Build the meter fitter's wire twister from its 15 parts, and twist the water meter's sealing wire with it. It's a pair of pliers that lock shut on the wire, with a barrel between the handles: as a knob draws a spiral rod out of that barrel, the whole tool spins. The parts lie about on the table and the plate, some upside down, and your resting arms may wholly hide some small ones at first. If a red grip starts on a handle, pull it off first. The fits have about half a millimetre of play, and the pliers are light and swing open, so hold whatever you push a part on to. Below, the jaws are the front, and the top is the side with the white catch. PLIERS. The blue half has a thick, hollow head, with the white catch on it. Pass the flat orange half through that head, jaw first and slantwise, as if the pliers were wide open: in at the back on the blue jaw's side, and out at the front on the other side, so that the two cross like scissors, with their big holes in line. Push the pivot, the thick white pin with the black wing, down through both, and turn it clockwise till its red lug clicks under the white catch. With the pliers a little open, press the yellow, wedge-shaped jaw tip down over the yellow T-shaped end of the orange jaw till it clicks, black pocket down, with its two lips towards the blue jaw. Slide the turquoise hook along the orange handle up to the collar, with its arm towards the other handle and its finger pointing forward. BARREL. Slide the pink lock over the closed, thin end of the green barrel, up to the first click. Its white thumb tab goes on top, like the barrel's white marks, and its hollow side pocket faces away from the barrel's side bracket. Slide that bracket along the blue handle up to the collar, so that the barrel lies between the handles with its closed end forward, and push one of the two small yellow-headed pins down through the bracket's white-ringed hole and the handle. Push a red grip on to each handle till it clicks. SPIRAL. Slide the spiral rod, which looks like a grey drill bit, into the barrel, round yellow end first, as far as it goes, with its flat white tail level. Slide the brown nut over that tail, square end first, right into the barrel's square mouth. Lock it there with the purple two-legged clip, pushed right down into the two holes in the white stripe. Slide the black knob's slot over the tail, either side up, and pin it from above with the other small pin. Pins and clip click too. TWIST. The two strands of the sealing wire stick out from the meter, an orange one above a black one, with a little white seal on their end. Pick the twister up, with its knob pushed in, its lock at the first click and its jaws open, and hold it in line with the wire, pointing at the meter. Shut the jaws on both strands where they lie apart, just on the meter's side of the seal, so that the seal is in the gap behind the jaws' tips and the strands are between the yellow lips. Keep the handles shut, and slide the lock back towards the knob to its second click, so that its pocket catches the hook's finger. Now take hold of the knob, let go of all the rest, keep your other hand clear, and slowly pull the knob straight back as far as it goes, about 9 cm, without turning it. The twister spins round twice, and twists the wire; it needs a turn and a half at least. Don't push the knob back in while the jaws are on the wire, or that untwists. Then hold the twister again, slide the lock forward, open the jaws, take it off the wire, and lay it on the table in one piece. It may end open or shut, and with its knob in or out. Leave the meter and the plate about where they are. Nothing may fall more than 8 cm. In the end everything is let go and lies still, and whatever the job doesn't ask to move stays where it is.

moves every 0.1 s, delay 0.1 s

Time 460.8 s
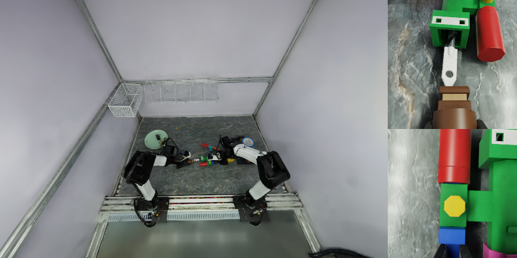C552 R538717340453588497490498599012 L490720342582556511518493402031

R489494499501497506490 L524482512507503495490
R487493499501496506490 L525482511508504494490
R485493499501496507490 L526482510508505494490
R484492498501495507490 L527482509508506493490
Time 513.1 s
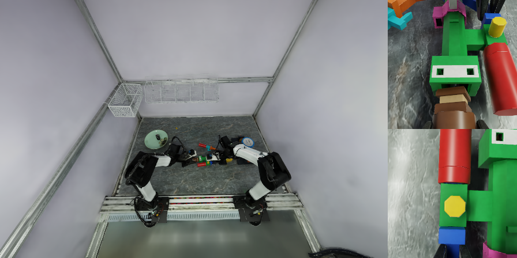C552 R534714339448585495485496599012 L500715343583555512516498401033

L495500500510500504490
L495500501512500505490
L495500501513499505490
L495499501514499505490
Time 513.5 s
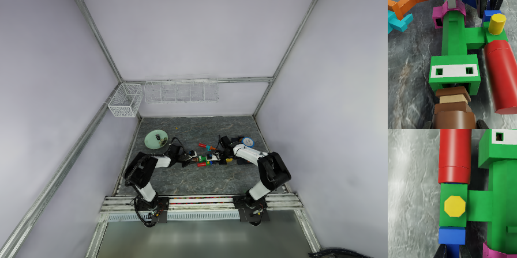C552 R534714339448585495485496599012 L500715343582556516515506401033

L495499500514499505490
L495499500513499506490
L495499500511499505490
L496500499509500504490
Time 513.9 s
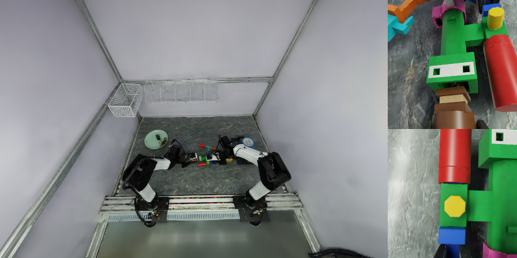C552 R534714339448585495485496599012 L499715343579557523515518403033

L496500499506500503490
L496500499504500502490
L497500499503500502490
L497500499
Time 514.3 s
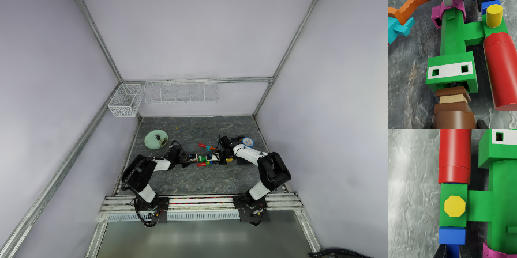C552 R534714339448585495485496599012 L499715343579557524514522403033

L498500499
L500501498
L500501499
hold
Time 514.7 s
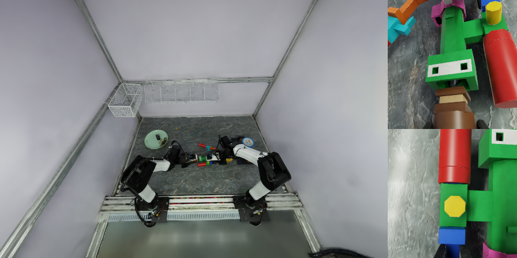C552 R534714339448585495485496599012 L499715343578557526514524404033

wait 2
L501501499499499500490
L502502499
L504500500499499499490
L505499502
L506499502
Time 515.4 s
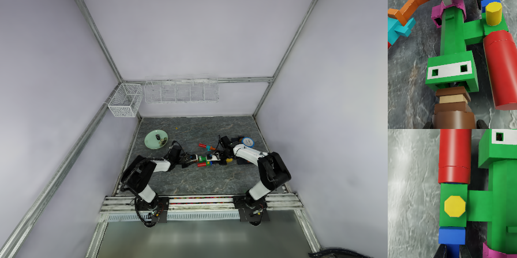C552 R534714338448585495485497599012 L499715343578557526514525404033

R499499501 L507499502
R498499501500500501490 L507499502
R497499501 L508499502
R497499501501499502490 L508500501
